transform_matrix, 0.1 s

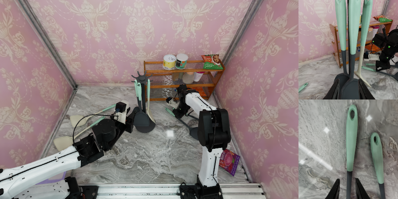R 423 -245 44, 12 6 -99, 69 -72 4, 27. L 300 29 282, 89 -43 -15, -43 -90 -1, 32. Camera -47 -55 795, 63 0 -78, 0 -100 0
right matrix: 0.716 0.688 0.119 0.423 0.686 -0.725 0.061 -0.245 0.128 0.038 -0.991 0.044; gripper: 0.027
left matrix: 0.129 -0.435 0.891 0.300 -0.076 -0.900 -0.428 0.029 0.989 -0.013 -0.149 0.282; gripper: 0.032

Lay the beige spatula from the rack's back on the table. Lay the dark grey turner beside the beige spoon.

right matrix: 0.654 0.730 0.200 0.406 0.696 -0.683 0.222 -0.239 0.298 -0.006 -0.954 0.082; gripper: 0.028
